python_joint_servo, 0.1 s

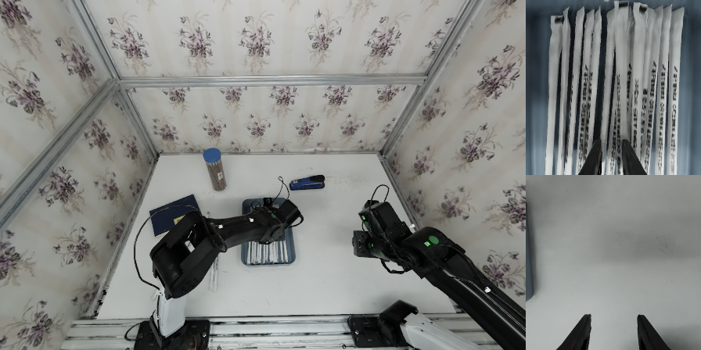R joints 26 56 51 -63 15 29, 204 -245 166, 46 -4 -89, -9 -100 0, 40. L joints -50 113 73 -35 -19 -50, 304 30 31, 40 3 -91, 5 -100 -1, 17. Camera -60 51 789, 65 -1 -76, -2 -100 0
right.servo_j([0.455, 0.980, 0.893, -1.099, 0.254, 0.511])
right.gripper.move(0.040)
left.servo_j([-0.874, 1.972, 1.272, -0.613, -0.325, -0.869])
left.gripper.move(0.017)

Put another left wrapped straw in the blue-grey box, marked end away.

left.servo_j([-0.864, 1.912, 1.319, -0.719, -0.322, -0.856])
left.gripper.move(0.016)
